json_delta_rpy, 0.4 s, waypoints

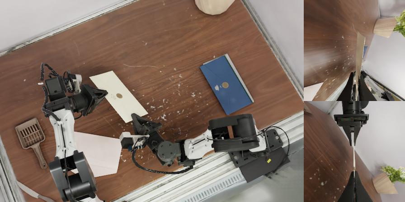R 269 61 130, 97 22 -10, 21 -55 81, 2. L 391 124 136, 10 -81 -57, 22 -54 81, 12. Camera -50 149 1398, 26 -13 -96, -43 -90 0

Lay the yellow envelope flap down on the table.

{"right": {"position": {"x": -0.2, "y": 0.7, "z": -0.4}, "rotation": {"roll": -0.1, "pitch": 0.0, "yaw": 0.2}, "grip": 0.00}, "left": {"position": {"x": 0.4, "y": 3.4, "z": 7.1}, "rotation": {"roll": 0.2, "pitch": -0.8, "yaw": -0.3}, "grip": 0.06}}
